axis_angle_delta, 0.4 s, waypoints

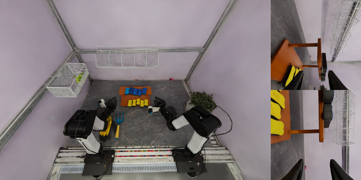R 385 -124 129, 92 39 -5, 7 -3 100, 49. L 385 229 134, 92 -39 -4, 2 -6 100, 49. Camera -47 57 794, 64 -1 -77, -1 -100 0

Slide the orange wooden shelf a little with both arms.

right position: 0.2 0.8 1.2; rotation: -0.44 -0.83 0.34 4.7; gripper: 4.9
left position: 0.3 -0.7 1.1; rotation: -0.86 -0.34 -0.39 4.4; gripper: 4.8
